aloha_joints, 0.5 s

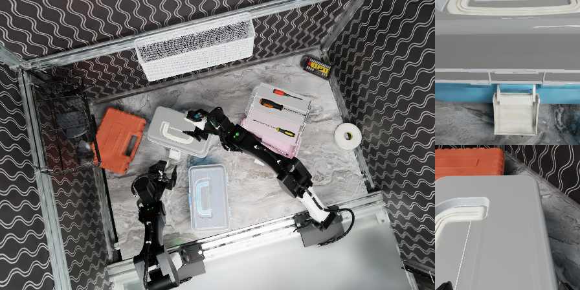R joints 34 139 113 -1 -22 -8, 517 126 136, 46 77 -43, 85 -53 -5, 75. L joints 5 89 32 18 31 23, 377 257 81, 72 -43 -54, -53 -85 -2, 66. Camera 212 85 1246, 17 -4 -98, -26 -97 0
[0.094, 1.557, 0.559, 0.319, 0.533, 0.408, 0.70, 0.600, 2.430, 1.972, -0.024, -0.389, -0.144, 0.80]

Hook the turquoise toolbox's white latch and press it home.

[0.084, 1.607, 0.522, 0.382, 0.526, 0.392, 0.71, 0.604, 2.437, 1.970, -0.046, -0.401, -0.131, 0.73]
